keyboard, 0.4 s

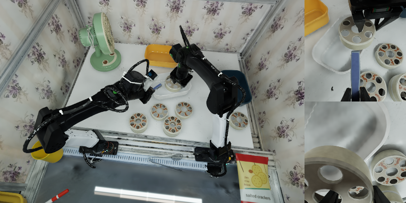R 149 756 531, -1 100 2, 78 3 -63, 42. L 0 692 451, 60 62 51, 65 0 -76, 10. Camera 894, 0 87 49, 100 0 0

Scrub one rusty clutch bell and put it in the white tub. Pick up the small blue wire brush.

R> a31 f53 w27 i1 q1 j1 x42 L> a58 r6 w30 q10 x10
